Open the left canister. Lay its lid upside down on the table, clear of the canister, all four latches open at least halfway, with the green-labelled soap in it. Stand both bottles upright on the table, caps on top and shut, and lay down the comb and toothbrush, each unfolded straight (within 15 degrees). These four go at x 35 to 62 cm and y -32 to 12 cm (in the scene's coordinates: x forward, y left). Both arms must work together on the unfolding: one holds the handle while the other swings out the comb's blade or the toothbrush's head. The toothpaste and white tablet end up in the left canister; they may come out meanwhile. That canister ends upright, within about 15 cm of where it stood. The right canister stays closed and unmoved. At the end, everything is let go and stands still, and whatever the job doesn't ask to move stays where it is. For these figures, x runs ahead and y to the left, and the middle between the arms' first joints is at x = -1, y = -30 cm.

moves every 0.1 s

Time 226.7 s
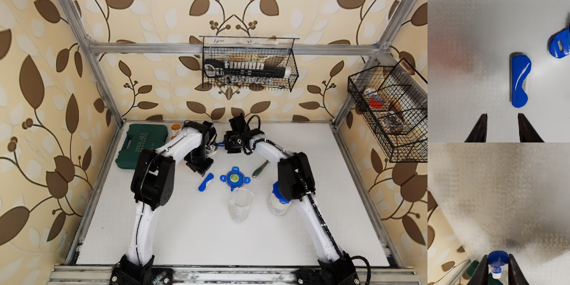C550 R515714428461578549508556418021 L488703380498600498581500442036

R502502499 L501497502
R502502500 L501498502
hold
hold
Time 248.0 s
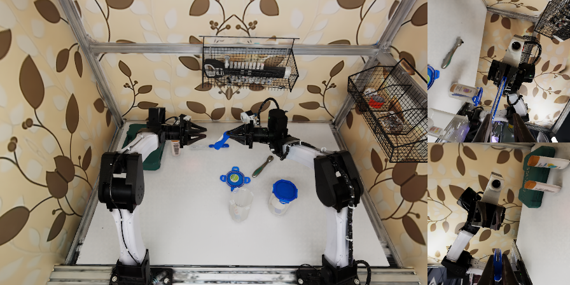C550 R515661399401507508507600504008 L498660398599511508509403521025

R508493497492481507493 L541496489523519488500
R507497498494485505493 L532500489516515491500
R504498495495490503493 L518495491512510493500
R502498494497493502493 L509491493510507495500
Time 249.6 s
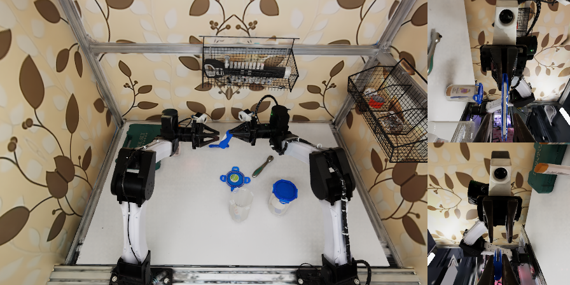C550 R517660398400500493501600499008 L508661395600501493501400503025

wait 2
L504498499
L508498498
L511497498
L510496499
L508496500
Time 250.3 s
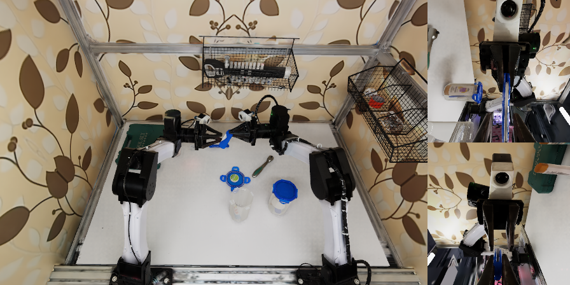C550 R517660398400500493501600499008 L511661393600501491501400504025

L507497500502497500500
L508497500502497500500
L509496499
L506493500502498500500
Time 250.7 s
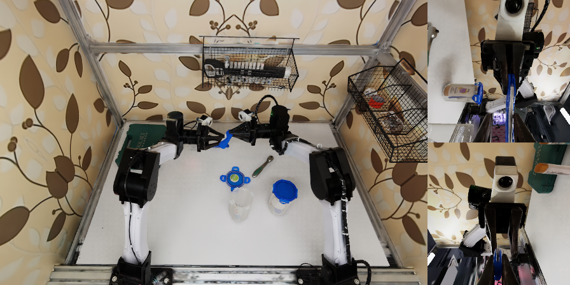C550 R517660398400500493501600499008 L513663392600501492501400505025

L503493502502498500500
L500492503502498500500
L500492503502497500500
L500492503502497500500
L500492503502497500500
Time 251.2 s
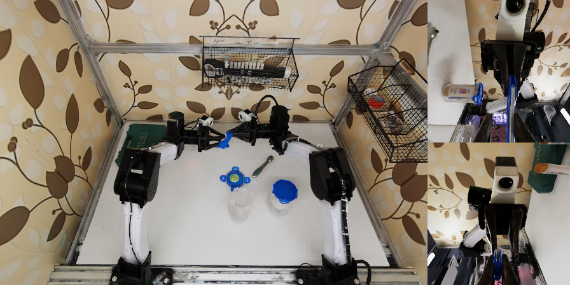C550 R517660398400501493501600499008 L514663392600501492502400505025

L500493502
L500493501
L500495501
hold
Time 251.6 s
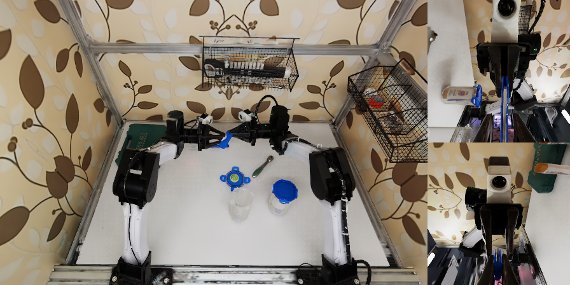C550 R517660398400501493501600498008 L514661393600501494502400503025

hold
L500500500500501500494
L500500500500501500494
L500500500500501500488
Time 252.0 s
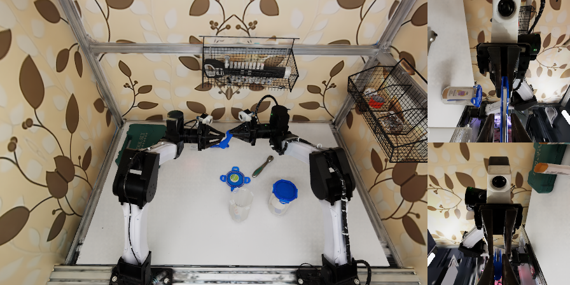C550 R517660398400501493501600498008 L514661393600501494502400503018

L500500500500501500489
L500500500500501500491
L500500500500501500494
L500500500500501500495
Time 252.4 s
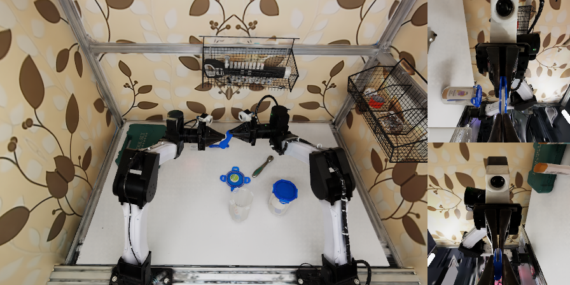C550 R517660398400501493501600498008 L514661393600501494501400503003

hold
hold
hold
hold
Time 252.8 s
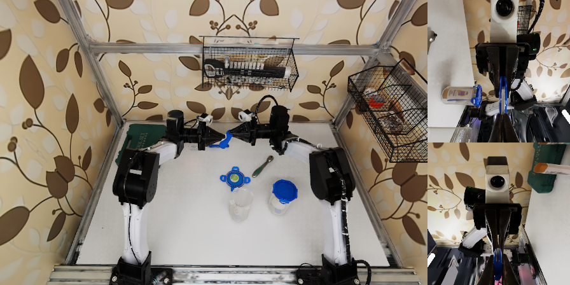C550 R517660399400501493501600498008 L514661393600501494502400503002

L500501500500500500504
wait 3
R502498506501508500493 L498500509501491500500
R505497513502516501493 L495499518502483499500
R508498515502522501493 L491500522502476499500
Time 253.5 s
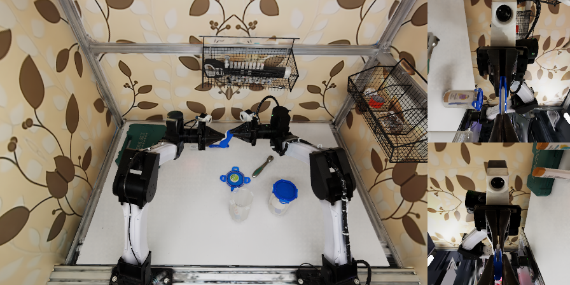C550 R518662400400501498501600499008 L513662395600502500502400502002

R509496515501526501493 L489498523501473499500
R510491515502528501493 L486493523502471499500
R511486516503529501493 L485488523503469499500
R512485515503530501493 L482488523503468499500
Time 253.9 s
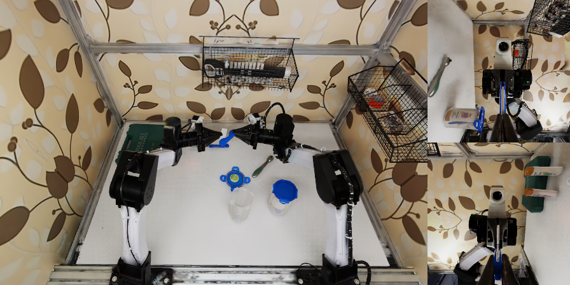C550 R520663403402502521501600498008 L510664400597503524502400504002

R513487514502531501493 L481490522503467499500
R515490513502532501493 L480492522502466499500
R516490513502533501493 L479493521502465499500
R516491512502534501493 L477493521503464499500
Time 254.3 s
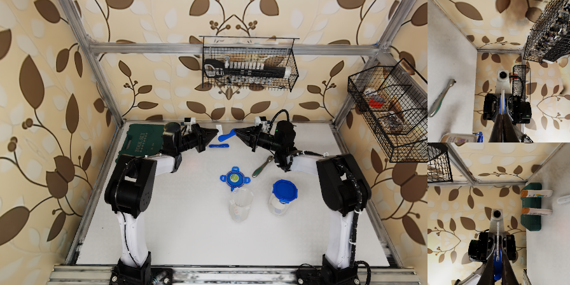C550 R523664405411502545501600497008 L507664405586505550502400506002

R517490512502535501493 L476493520503463499500
R517491511502535500493 L475493518503463499500
R518491510503535500493 L474493516504462499500
R518491508503535500493 L474493514504462499500
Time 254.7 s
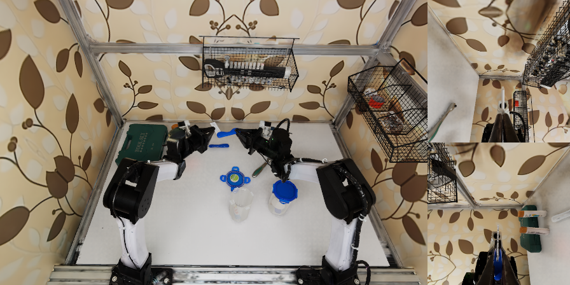C550 R524664406427504568502600496008 L503665409567506574502400506002

R518492506502535500493 L474494512504463500500
R518492505502535500493 L474494510503464500500
R517492503502534500493 L474494508503464500500
R516493501502533500493 L476495506503465500500
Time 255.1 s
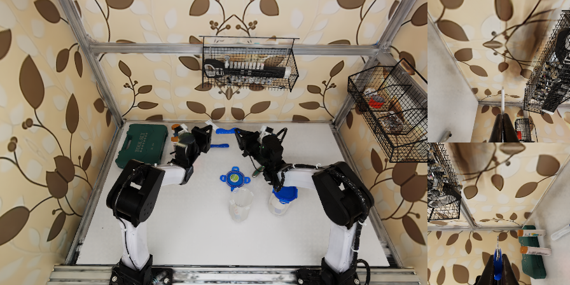C550 R524665407448504585502600497008 L500665413541506591502400506002

R516494500502532500493 L477496504503466500500
R515496500501531500493 L479497504502468500500
R514497501501530500493 L482498504502469501500
R513499503500529500493 L484500506502471501500
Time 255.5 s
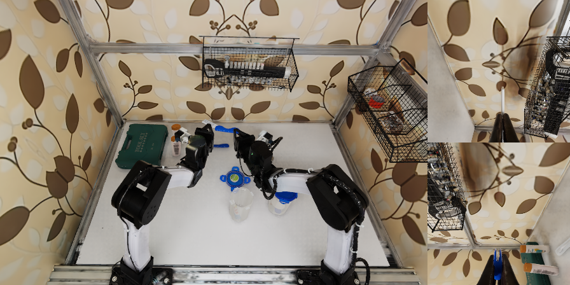C550 R524663406470502595501600498008 L499663413518504598501400504002

R510501504500527499493 L484503506501472501500
R502504503499522500493 L488507505500476501500
R496505502499517500492 L494508504500480500500
R498505501499512500492 L495508502499486500500
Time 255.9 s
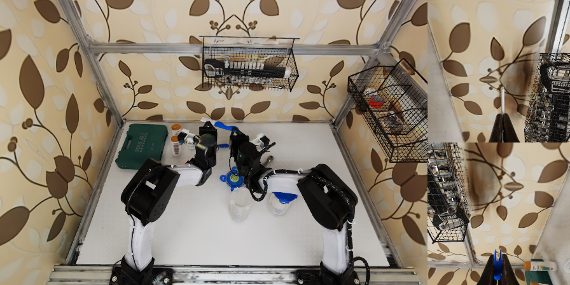C550 R523662407488500599501600500008 L498662416498502600501400502002

R500505500499507500492 L495508501499491501500
R501505498498504499492 L496508498499494501500
R501505499498503499492 L497508498499495501500
R501505499498503499493 L497508498499495501500
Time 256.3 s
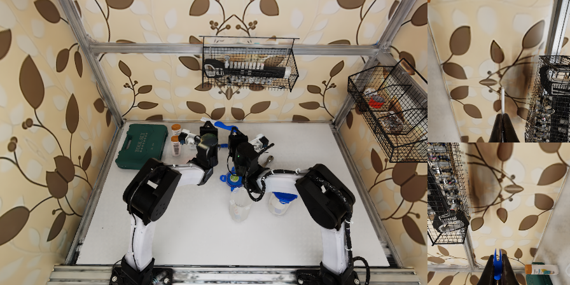C550 R522662407490500600501600500008 L498662416496502600501400502002

R501505499498503499493 L497508499499496501500
R501505499 L497507499499496501500
R501504500 L497506499
R501503500 L497505500
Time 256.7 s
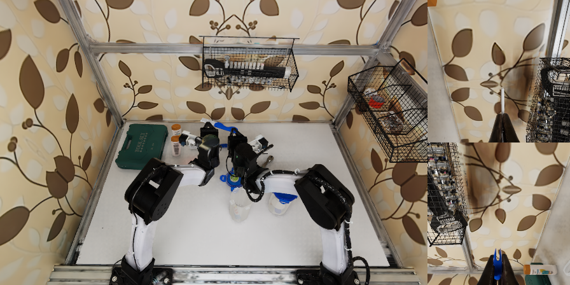C550 R522663407492502600501600499008 L497663416493502600500400502002

R501501501 L498504500
R502501501 L498503500
R502500501 L499502500
R502500500 L499502500
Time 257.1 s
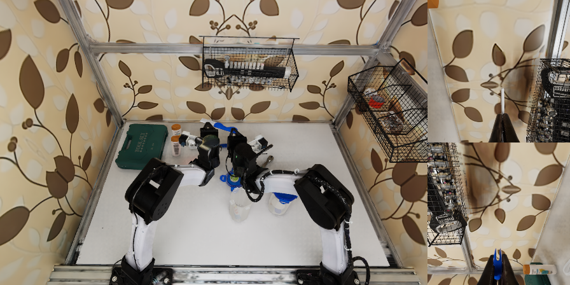C550 R522663407492502600501600498008 L497664415492502600500400502002

R502500500 L499502500
R502500501 L499502500
L499502500
L499502500
L499502500
L499502500
hold
L499502500
L499502500499500501514
L499502500499500501513
L500501500500501500509
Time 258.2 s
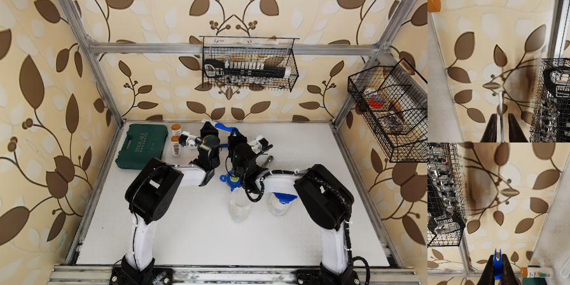C550 R523664407494503600503600498008 L497664415492503600503400503014

R497499499501497502493
R496498499501497503493 L502499500501501497500
R496498499501497503493 L502498500
R496498499501497503493 L502498500
R497498499501498503493 L501499500
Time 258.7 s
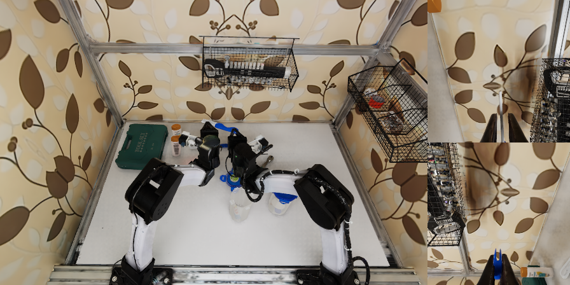C550 R523664407494503600504600498008 L497665415491503600503400504014

R498498499501498503493
hold
hold
hold
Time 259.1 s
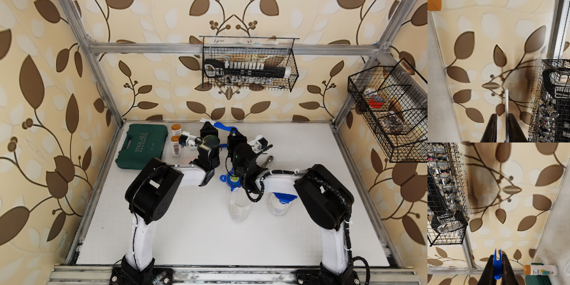C550 R522663407492501600501600499008 L497664415491503600501400503014

R501503499
R501503500 L500500500
R501503500
R501502500 L499500494499500502500
R501502500 L498500488497501503500
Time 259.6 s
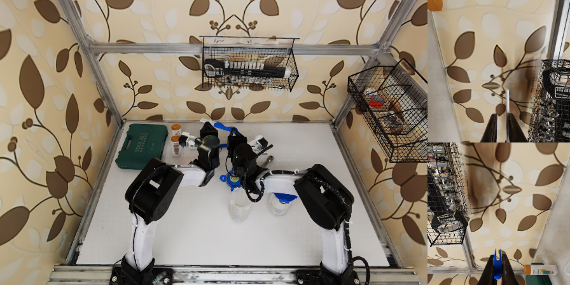C550 R522663407492502600501600498008 L496665415491503600501400503014

R499508500497499498493 L496498479494503508500
R498510500495499499493 L495493471492505512500
R496516500490497500493 L489488468489509518500
R493524499485494499493 L484485469487511523500
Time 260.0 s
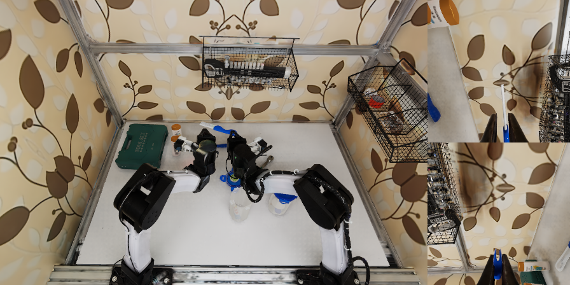C550 R521668406490508599502600493008 L494666407495512599512401512014

R492526500480492500493 L475486472484513528508
R491523500478490502493 L468491474482514532508
R491519501477490503493 L462499475481515534509
R491516500477489504493 L463506473480517536505
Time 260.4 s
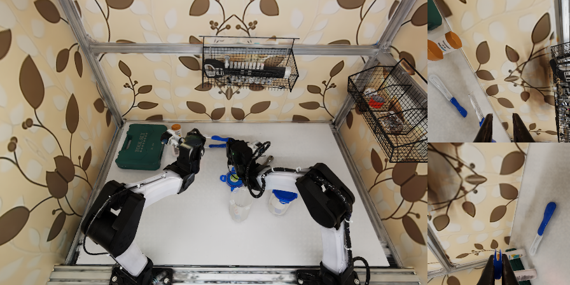C550 R520679407483527595504596474008 L485661400501523597534408521024

R490515499476489504493 L467512471479520536506
R490517497476489504493 L469515470479522536500
R490518496475489503493 L471515469480523536507
R490523495474489502493 L474514468480525535505
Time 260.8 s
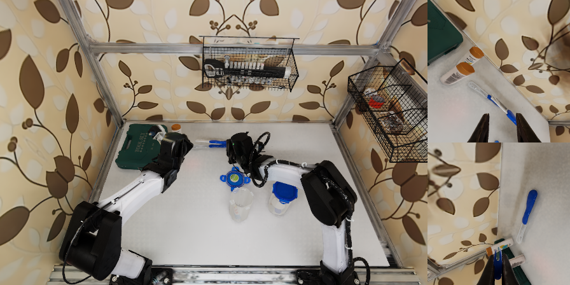C550 R517684408471548583504587451008 L472663393507544590567432528033

R490529495473489501493 L477512467481527534507
R491535494472489501493 L479506468483529532500
R493537491471489500493 L480498469486530530507
R493535490471489500493 L481494469487531528500
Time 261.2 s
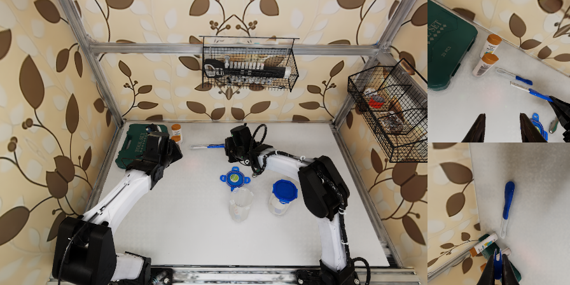C550 R515693408462565566508573432008 L464668385512562577589459519041

R493532490471488501493 L484492468488533527506
R494530489471488501493 L488491468488534526500
R495529489472489501493 L491490467489535524506
R495529489473489500493 L491489467489536523505
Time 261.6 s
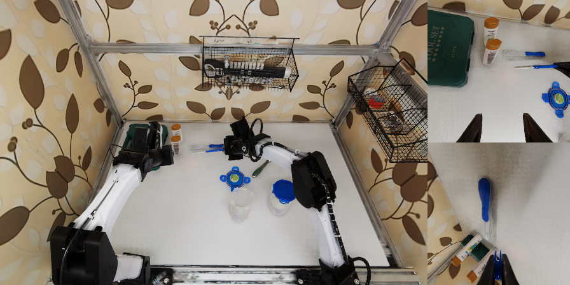C550 R513702410455577545512555417008 L459667378517575564598482494049

R492523500480491501493 L491487471491533520507
R490517511487492502493 L493485476492531518505
R495520505491494501493 L496487483494524514500
R500525495492496499493 L498489488495518510500
